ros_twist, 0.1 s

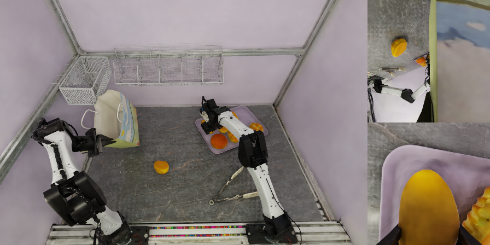R 544 -107 22, 36 4 -93, 47 -87 14, 60. L 304 352 254, 46 -66 -60, 88 23 42, 2. Camera -121 57 881, 64 -1 -77, -2 -100 0

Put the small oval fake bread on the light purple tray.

right_twist: {linear: {x: 0.005, y: -0.001, z: -0.001}, angular: {x: -0.03, y: -0.01, z: 0.00}}
right_gripper: {position: 0.036}
left_twist: {linear: {x: 0.000, y: 0.000, z: 0.000}, angular: {x: 0.00, y: 0.00, z: 0.00}}
left_gripper: {position: 0.000}
